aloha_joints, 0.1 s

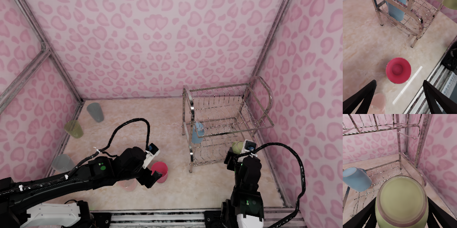R joints -12 15 22 -27 4 4, 223 -363 187, 90 -26 -36, -29 -96 -5, 79. L joints -62 69 51 -31 -6 -15, 171 15 160, 38 -52 -76, -72 -68 10, 93. Camera -132 -77 875, 64 1 -76, -1 -100 -2
[-1.088, 1.201, 0.890, -0.545, -0.104, -0.266, 0.99, -0.204, 0.260, 0.375, -0.468, 0.067, 0.071, 0.84]

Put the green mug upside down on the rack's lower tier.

[-1.114, 1.246, 0.932, -0.644, -0.140, -0.219, 1.00, -0.258, 0.272, 0.374, -0.415, 0.016, 0.025, 0.41]
